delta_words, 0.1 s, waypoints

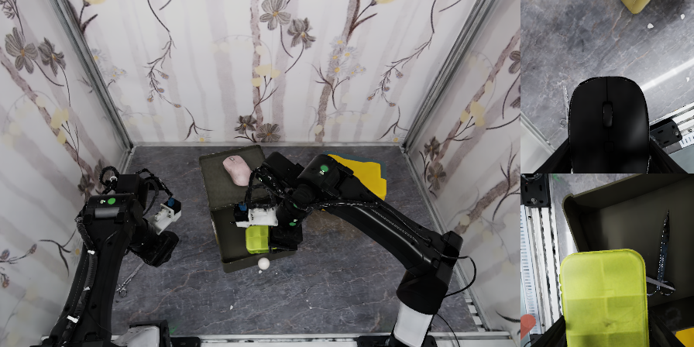R 38 634 324, -31 95 -1, 2 2 100, 67. L -250 695 313, 6 99 13, 87 1 -49, 60. Camera 886, 1 78 63, 100 -1 0

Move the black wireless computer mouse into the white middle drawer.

R left 48 down 8 away 35 tipaway 2 cw 9 tipleft 4 close 16 L right 6 down 1 away 5 tipaway 2 cw 2 tipright 2 close 14
